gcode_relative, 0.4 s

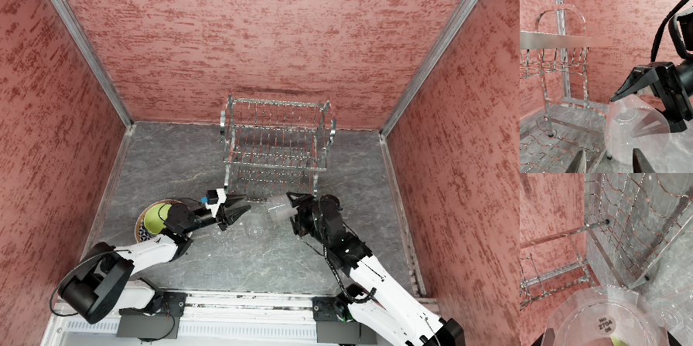R 271 -119 209, 72 49 -48, -48 -14 -87, 71. L 257 24 244, 34 -93 13, -94 -34 4, 33. Camera -81 -11 991, 51 -1 -86, 3 -100 3

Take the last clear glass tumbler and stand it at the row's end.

T1 G91 G1 X1.1 Y-2.3 Z1.5 A0.7 B0.6 C-1.3 S29.6
T2 G91 G1 X0.3 Y0.0 Z0.1 A-0.1 B0.1 C-0.1 S34.1
